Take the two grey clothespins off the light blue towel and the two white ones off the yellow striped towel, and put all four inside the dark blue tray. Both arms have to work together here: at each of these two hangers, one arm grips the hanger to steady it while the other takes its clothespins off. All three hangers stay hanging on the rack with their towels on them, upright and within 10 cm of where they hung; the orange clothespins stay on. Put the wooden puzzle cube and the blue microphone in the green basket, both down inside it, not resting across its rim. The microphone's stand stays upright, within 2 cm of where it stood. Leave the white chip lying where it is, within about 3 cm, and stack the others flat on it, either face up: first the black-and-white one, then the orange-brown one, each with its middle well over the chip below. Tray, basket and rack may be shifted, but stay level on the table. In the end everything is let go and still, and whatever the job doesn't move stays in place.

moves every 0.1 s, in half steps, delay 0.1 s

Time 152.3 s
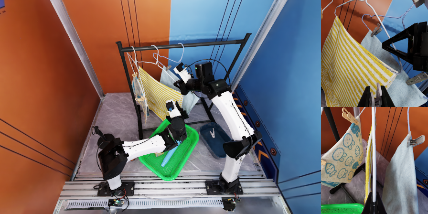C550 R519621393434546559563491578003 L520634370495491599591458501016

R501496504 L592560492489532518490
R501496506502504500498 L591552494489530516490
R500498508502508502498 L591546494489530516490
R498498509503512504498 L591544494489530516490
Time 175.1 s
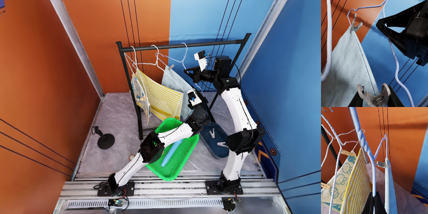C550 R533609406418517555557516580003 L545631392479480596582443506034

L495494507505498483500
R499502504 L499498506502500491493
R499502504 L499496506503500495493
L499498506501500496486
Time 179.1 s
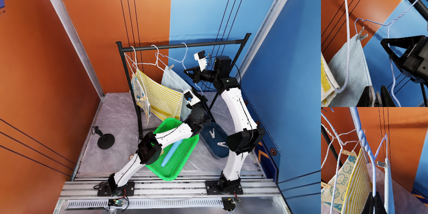C550 R532609406418517555557516581003 L540625387475481595576436507018

L498496500
L498496498
L500498488
L501498475
L500500467502498498490
L500498461
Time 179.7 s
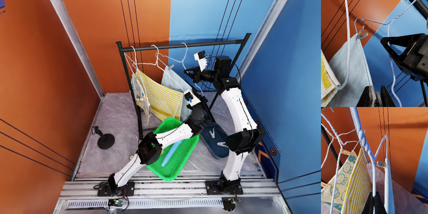C550 R533609406418517555557516581003 L541625386475480595577436507018

L499498455
L499504453498494498490
L502512451496492501490
L506514448496492501490
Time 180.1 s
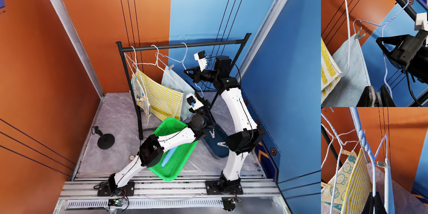C550 R533609406418517555557516581003 L544625379476479595576436505018

L512510449497496496490
L512502449500500492490
R501500504 L508494460502506500490
R501500506502502500498 L509494472504512507490
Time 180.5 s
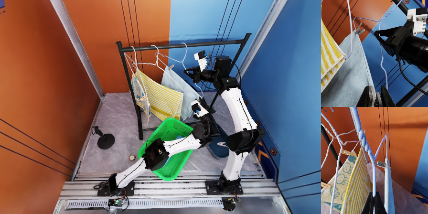C550 R533609406418517555557516581003 L548628371478478595576436503018

R502500508502506500498 L519502484504522520490
R504498509502510500498 L524484489508532519490
R504498507502516500498 L533468493509540516490
R504498507500524500498 L548466495509546513490
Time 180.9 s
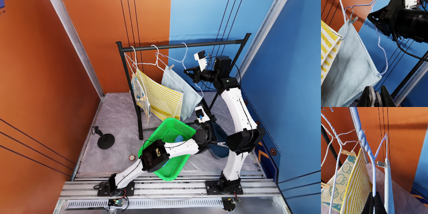C550 R533609407418517555558515580003 L554637369491477597586448496018

R507498505498534500498 L561484500505548513490
R507498503496538501498 L570506504499548516490
R504498501495544503498 L571520506496548519490
R504500501495546503498 L567522509491546518490
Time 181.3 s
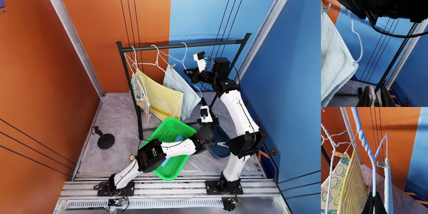C550 R533610407426517565567513573003 L565640368516477596588459475018

R504500499495548503498 L563524508487546517490
R504500497495550503498 L560526504484544513490
R501500496495548503498 L557528501482544514490
R499502496497548505498 L555528497482542512490
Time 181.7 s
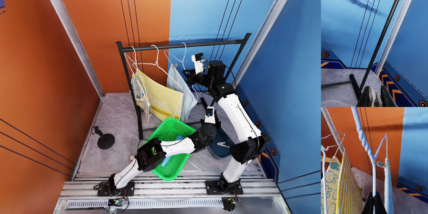C550 R531609406441518579581513557003 L576651369540489591585468458018

R497502495497542505498 L552528496482540514490
R496500493497538505498 L550532494480538514490
R496500493496532503498 L547542489481538518490
R494500491496526503498 L544556485480536522490
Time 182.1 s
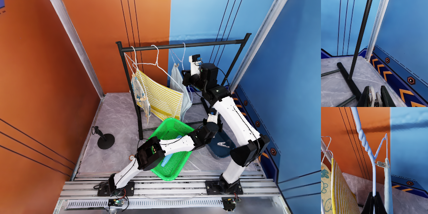C550 R530609405457518589590513541003 L585658367559503580578472444018

R494500489497518505498 L539564482481534526490
R492500489497512505498 L535562479483532528490
R492500491495508505498 L528556478487532529490
R494500491497504505498 L522552477489530529490
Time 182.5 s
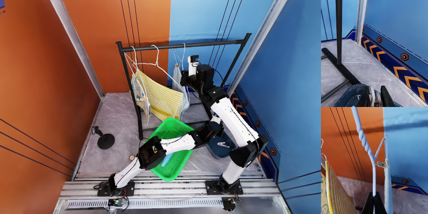C550 R529609405465518592594513533003 L591671363572522566570477432018

R494500491497502505498 L516550478494530532490
R493500493497502505498 L514552479496530533490
R493500493497502505498 L511552482499530535490
R495500493 L507552482501530535490
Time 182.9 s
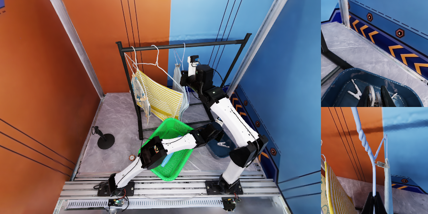C550 R529609405466518592594513532003 L594682357576540551561483422018

R495500495 L504552487505532536490
R495500495 L500552492507532535490
R495500495 L509538504512530528490
R495500495 L513526516514526520490
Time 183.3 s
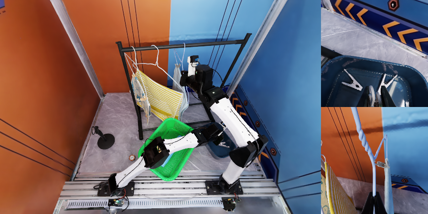C550 R529609405467518593594514531003 L595693353575555537549492413018

R495500495 L510526520512516510490
R495500495 L502530520511508504490
R497500495 L499524516508502500490
R497500495 L499522516508500498490
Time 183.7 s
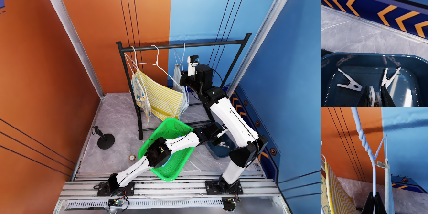C550 R529609404467518593594514531003 L596700353573561531540498409018

R497500496 L504514518507498495490
R497500496 L504510520509498492490
R497500496 L506506521509496492490
R497500496 L506504521509496492490
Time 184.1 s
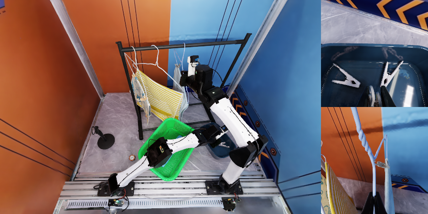C550 R529609404467518593594515531003 L595706352572563529539498408018

R497500496 L507498523509496492490
R497500496 L506500521509496492490
R497502496 L504500522509496492490
R497502496 L504498522509496492490
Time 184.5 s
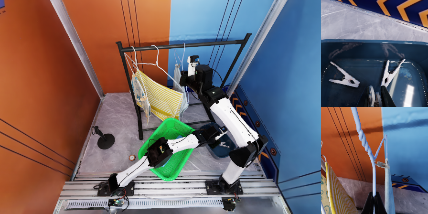C550 R529609404467518593594515531003 L595708352572564529539498408018

L506494521509496492490
L507488523509496492490
L509484523509496492490
L507484523509496492490
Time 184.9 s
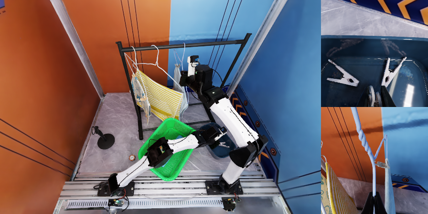C550 R529609404467518593594515531003 L595710352571564529539498408018

L509482523509496492490
L506480521509496492490
L506482519507496493490
L505484513505498495490
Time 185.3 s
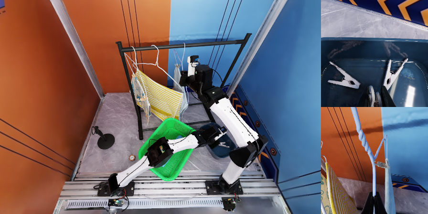C550 R529609404467518593594515531003 L595709353572562530539499408018

L504490507
L500494502
L502494500
L502496500
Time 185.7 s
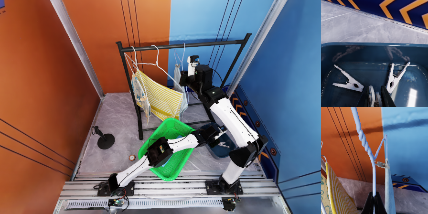C550 R529609404467518593594515531003 L596708355573561532540500408018

L502496500
hold
L499504496
L497506496
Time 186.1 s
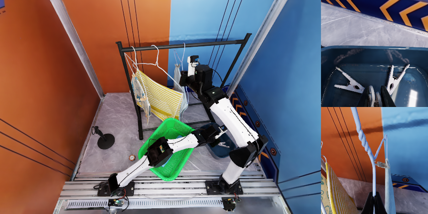C550 R529609404467518593594515531003 L596707355574560532540500408018

L497506496
L497506496
L497506496
L497506496500500502527
L497506496500500502527
L497506496500500502519
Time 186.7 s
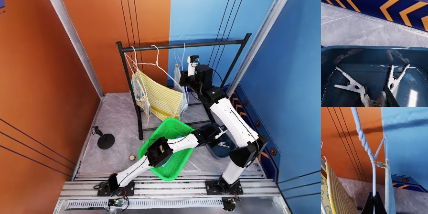C550 R529609404467518593594516531003 L596707355574560532540500408034

L497506496
L497506496
L497504496
L504490481498500500500
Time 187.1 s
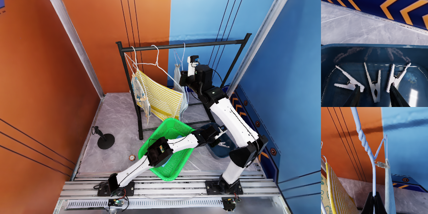C550 R529609404467518593594516531003 L596708355573560532540500408044

L511476465498500502500
L512458467
L513438471
L517408493504494489500
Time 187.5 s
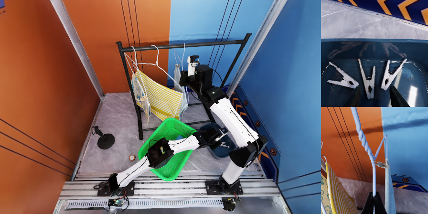C550 R529609404467518593594516531003 L596708351571563531539501408044

L519390513509490482500
L506382521516480476500
L496372519523474471500
L476364515528470468500
